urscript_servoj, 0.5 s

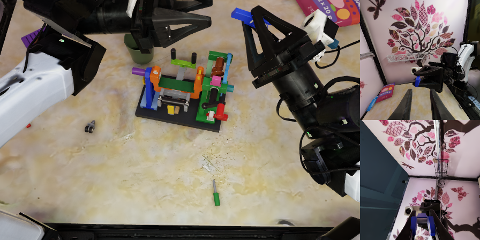R joints 31 66 34 54 -6 98, 310 -94 373, 73 56 38, 25 30 -92, 24. L joints -25 94 72 44 69 -14, 307 -12 394, -9 -99 13, -99 7 -13, 30. Camera -2 12 712, 41 1 -91, 1 -100 -1
servoj([0.5386, 1.1466, 0.5974, 0.9373, -0.0974, 1.7082]) # right
rq_move(188) # right
servoj([-0.4367, 1.6391, 1.2640, 0.7646, 1.2023, -0.2405]) # left
rq_move(171) # left

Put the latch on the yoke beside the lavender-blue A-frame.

servoj([0.5389, 1.1144, 0.6406, 0.8530, -0.1349, 1.8531]) # right
rq_move(255) # right
servoj([-0.4380, 1.6458, 1.2641, 0.7594, 1.1908, -0.2426]) # left
rq_move(170) # left
